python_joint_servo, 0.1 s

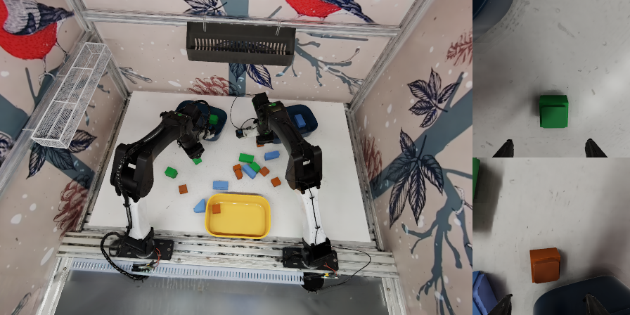R joints 23 137 128 -68 2 -81, 483 -113 72, 20 4 -98, 95 22 21, 55. L joints -18 114 91 -59 5 33, 387 166 76, 9 -11 -99, -77 -63 0, 53. Camera -121 -16 978, 48 1 -88, 6 -100 2
right.servo_j([0.404, 2.400, 2.241, -1.191, 0.035, -1.414])
right.gripper.move(0.055)
left.servo_j([-0.315, 1.990, 1.592, -1.032, 0.084, 0.569])
left.gripper.move(0.053)

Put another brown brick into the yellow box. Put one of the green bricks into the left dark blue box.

right.servo_j([0.396, 2.439, 2.143, -1.059, 0.033, -1.417])
right.gripper.move(0.056)
left.servo_j([-0.317, 2.058, 1.493, -0.895, 0.083, 0.565])
